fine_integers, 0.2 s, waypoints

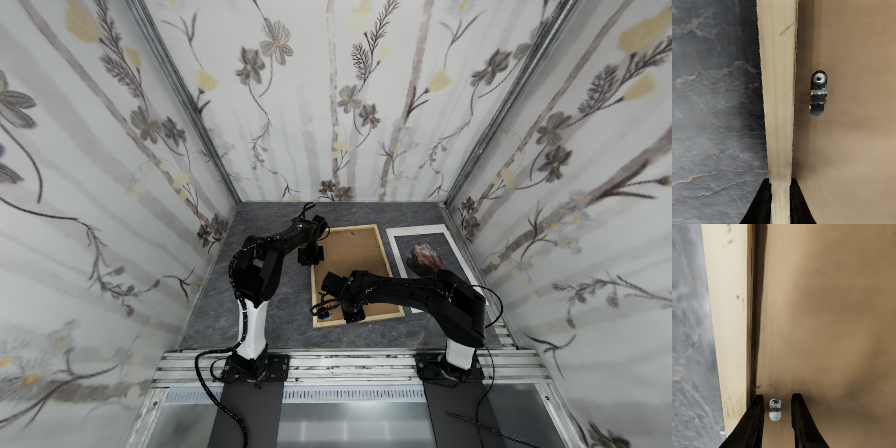R 162 0 23, 0 -1 -100, 97 23 0, 20. L 355 151 27, -4 1 -100, 11 -99 -1, 14. Camera -55 61 802, 63 -1 -77, -1 -100 1
16227,4,2338,19455,24608,-96,2014,35471,15125,2704,-31249,-1735,634,1358

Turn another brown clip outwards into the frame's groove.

16072,-217,1632,19450,24633,-271,0,35948,14903,2705,-31304,-2286,372,0
